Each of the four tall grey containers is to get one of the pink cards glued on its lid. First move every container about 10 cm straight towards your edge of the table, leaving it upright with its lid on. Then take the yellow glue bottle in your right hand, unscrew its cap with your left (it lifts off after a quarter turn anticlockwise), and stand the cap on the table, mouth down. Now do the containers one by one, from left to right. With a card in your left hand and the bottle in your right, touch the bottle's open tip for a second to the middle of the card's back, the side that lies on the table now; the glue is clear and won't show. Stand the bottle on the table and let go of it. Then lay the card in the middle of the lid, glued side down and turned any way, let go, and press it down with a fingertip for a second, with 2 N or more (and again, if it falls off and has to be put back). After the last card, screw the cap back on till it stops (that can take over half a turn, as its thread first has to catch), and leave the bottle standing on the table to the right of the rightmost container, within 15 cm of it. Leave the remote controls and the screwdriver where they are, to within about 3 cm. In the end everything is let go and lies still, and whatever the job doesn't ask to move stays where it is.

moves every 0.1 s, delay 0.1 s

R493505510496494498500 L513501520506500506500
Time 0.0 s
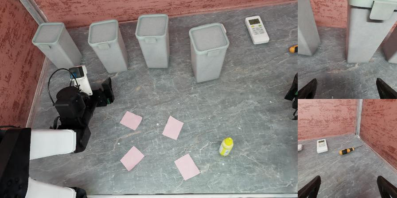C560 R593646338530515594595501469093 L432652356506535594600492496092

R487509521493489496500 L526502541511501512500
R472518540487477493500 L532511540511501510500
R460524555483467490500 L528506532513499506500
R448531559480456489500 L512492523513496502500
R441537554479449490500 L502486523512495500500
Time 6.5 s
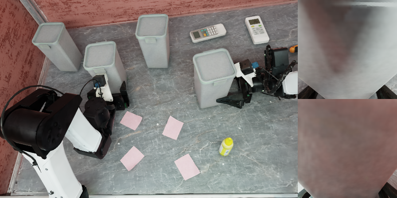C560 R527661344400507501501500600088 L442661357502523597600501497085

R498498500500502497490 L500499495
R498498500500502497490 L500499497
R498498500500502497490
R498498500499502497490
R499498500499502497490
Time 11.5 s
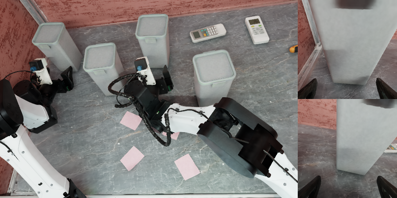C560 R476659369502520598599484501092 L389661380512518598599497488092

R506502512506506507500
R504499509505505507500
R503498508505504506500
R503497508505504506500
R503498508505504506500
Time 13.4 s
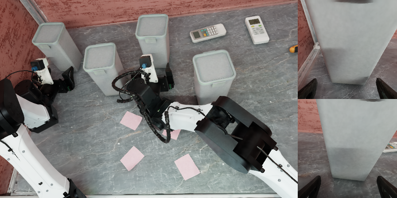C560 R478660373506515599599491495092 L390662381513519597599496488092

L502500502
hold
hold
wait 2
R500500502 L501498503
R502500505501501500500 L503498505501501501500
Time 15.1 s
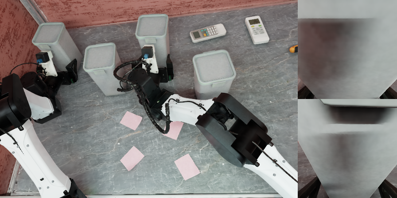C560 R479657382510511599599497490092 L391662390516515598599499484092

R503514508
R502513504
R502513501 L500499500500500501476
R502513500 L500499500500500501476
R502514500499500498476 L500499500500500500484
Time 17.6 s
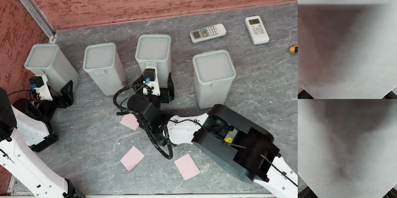C560 R480657361512507599599500487086 L392662365517515597599498483085

R500509493497499497490 L500495500
R500509495497499497490 L499495500
R500508496497499497490 L499495500
R500508497497499497490 L499496501
R500508497497499497490 L499497501
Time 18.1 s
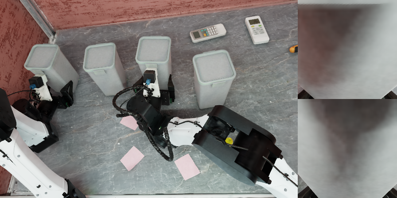C560 R480657359513508599599500487086 L392661364517515597598499483085

R500508498498499497490
R500507499
R500507499
R500507499
R500507499
R500507499
R500507499
R500507499
R500507499
R500507499
R500507499499499498514 L500499501501499500514
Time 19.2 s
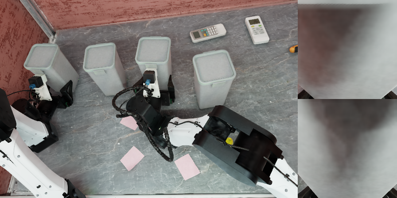C560 R480657359512509599599499488086 L392661364517515597598499483085

R500507499499499498508 L500499501501499500509
R500507499499499498507 L499499501500499500507
R496494503502500502500 L500502500
R493481499504499505500 L498504493498498498500
R492478493504498505500 L497505485497497498500
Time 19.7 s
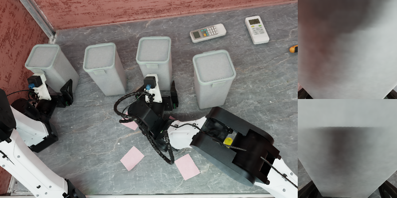C560 R481665357512514598599491489092 L392659365517512598599501483092

R491477482503496504500 L496504474496495497500
R491476474502494503500 L494502467496493497500
R491474469501493501500 L496499466496493497500
R491472470502492501500 L499499467495493497500
R491449473502486499500 L519493473490498493460
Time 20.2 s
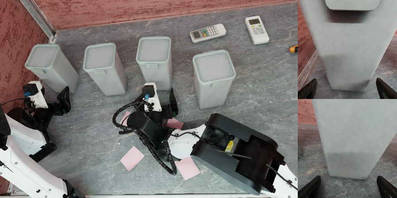C560 R479665346505516599599488497092 L390657354510515598600499490092

R490425476503479498500 L538489478485503489460
R490403476506473497500 L557488478480507487460
R489391474509469498500 L569497475475510486474
R500397473512466495478 L574512467470510486483
R510407473515464492478 L574522462467510488500
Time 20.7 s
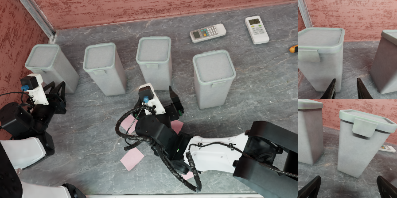C560 R479641334477517596594479527083 L411637347520520596598496480027

R528421480520464489488 L573526458466510491500
R543428487525464488500 L570525457466511495500
R556443494529468487500 L565517456467511500500
R560452495532469487500 L561505456470512504500
R558467493532472488500 L556496453472513508500
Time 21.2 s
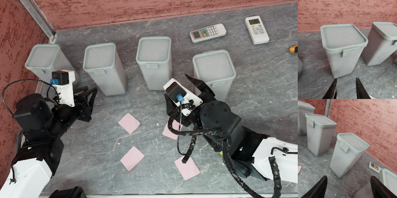C560 R502628330445513583572456554071 L443631334541539582591489460027

R557476491531474488500 L552496450472514512500
R554486486528476489500 L547497445470516517500
R554496482524478489500 L544496442470517521500
R551511475517480490500 L541498440470520528500
R549526470509480491500 L538501438470522535500
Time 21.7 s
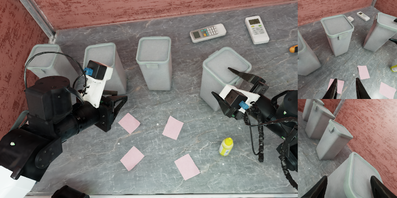C560 R531630330431504572553435554071 L469617315555561556576491435027

R540541461498479496500 L525508445474518535500
R533555455488477500500 L511513453479514534500
R514562441475473508500 L492520469484505526500
R500547435473470516500 L485518482489500519500
R482527433473468522500 L483516491492497513500
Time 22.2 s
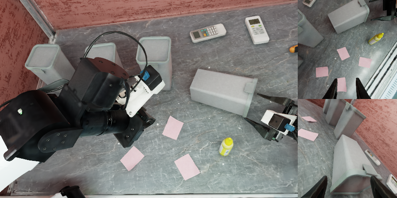C560 R547653314418515556544453577071 L481615300544584531560497420027

R472520433468468526500 L488513493494498509500
R474508445473473523500 L492510495495498507500
R481499459480479518500 L494509496495499506500
R489490477493486511500 L495507497496499505500
R494489487499491507500 L497505498497499503500
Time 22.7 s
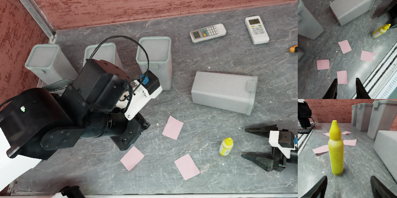C560 R540660297404508527527497596071 L478618299538588528562498422027

R497492492502494504500 L498502498
R498493494503496503500
R498493496504496502500
R498494497504497502500
R499495498503497501500
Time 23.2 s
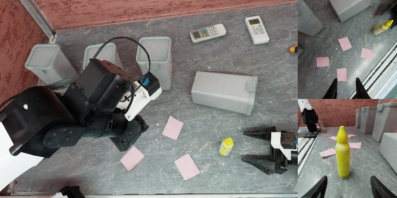C560 R540659295403505524524498597071 L478618298537589527563498422027

R499497499
R500498499
hold
hold
hold
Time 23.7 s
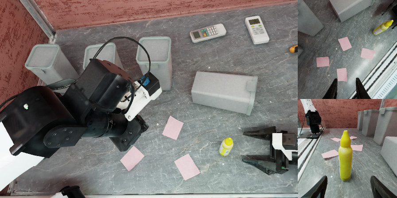C560 R539658294402504522522497598071 L478618298537589527563498422027

hold
R501500502
hold
hold
hold
